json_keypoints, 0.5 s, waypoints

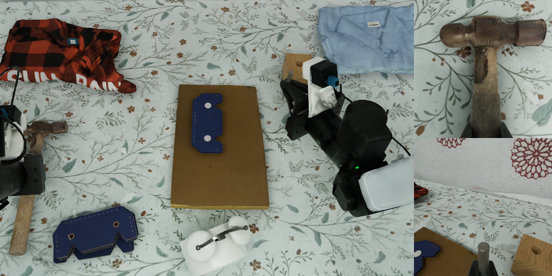R 427 -157 114, 88 46 -13, 47 -88 0, 7. L 299 317 28, 52 4 -85, 7 -100 -1, 23. Camera 3 -1 696, 48 -1 -88, 0 -100 1
{"right": {"points": [321.4, -212.9, 129.0, 420.5, -145.6, 113.5, 432.9, -169.1, 113.5]}, "left": {"points": [236.1, 311.8, 130.3, 300.5, 295.8, 28.0, 297.6, 338.4, 28.5]}}

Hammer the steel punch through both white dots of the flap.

{"right": {"points": [321.5, -213.3, 129.6, 421.7, -148.3, 114.2, 431.5, -166.7, 114.2]}, "left": {"points": [227.7, 269.9, 252.3, 327.1, 268.0, 184.4, 330.7, 286.0, 192.1]}}
